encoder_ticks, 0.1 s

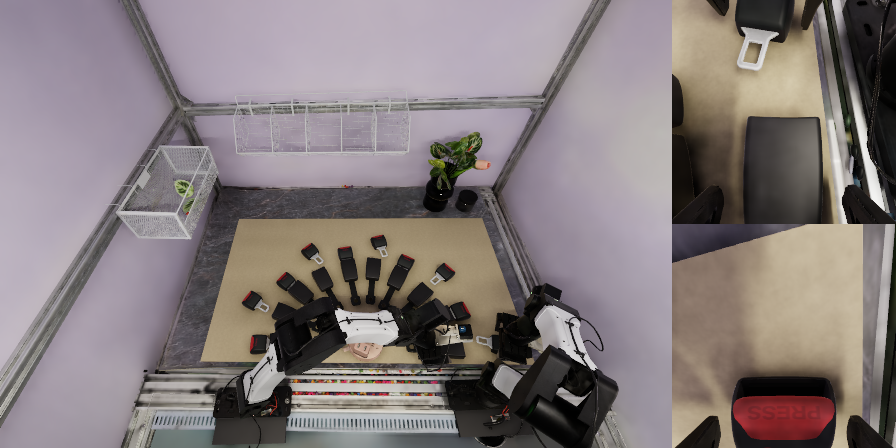R joints -37 65 31 -58 -4 69, 120 -381 28, 2 7 -100, -96 29 0, 76. L joints -72 122 79 -6 15 18, 116 -218 38, -7 -68 -73, -100 10 1, 72. Camera -111 69 912, 61 0 -79, -3 -100 -2
1623,2783,2406,1384,2005,2827,76,1232,3432,2948,1974,2219,2252,72

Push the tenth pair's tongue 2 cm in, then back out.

1614,2799,2398,1400,2004,2817,76,1229,3461,2956,1986,2215,2251,72
